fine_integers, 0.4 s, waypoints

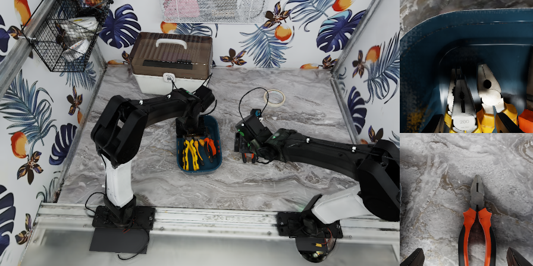R 270 -114 84, 60 7 -80, 3 -100 -7, 77. L 309 103 52, 17 5 -98, 13 -99 -3, 46. Camera -183 35 834, 54 3 -84, 4 -100 -1
26955,-11423,8376,-29107,-34,-9656,7687,30895,10325,5246,-30856,-1951,-2660,4614

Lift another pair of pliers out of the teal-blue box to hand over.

24397,-12376,11677,-30124,-141,-9481,8207,30899,10683,3596,-30580,-2170,-2176,4624
